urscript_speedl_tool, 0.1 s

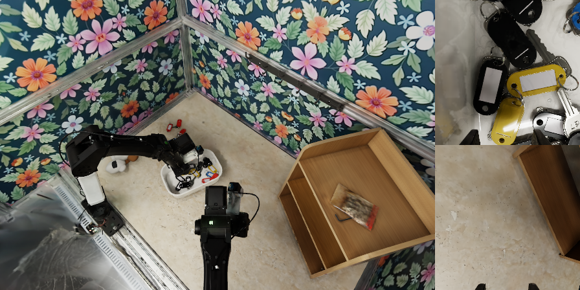R 80 796 242, 50 82 30, 86 -43 -27, 33. L -143 966 523, 20 96 17, 50 5 -87, 37. Camera 1010, 0 83 56, 100 0 0

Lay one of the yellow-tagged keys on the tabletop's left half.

speedl(in_tool([0.000, 0.000, 0.000, 0.00, 0.00, 0.00]), a=5) # right
rq_move(162) # right
speedl(in_tool([0.002, -0.001, 0.027, 0.00, 0.00, 0.00]), a=5) # left
rq_move(152) # left
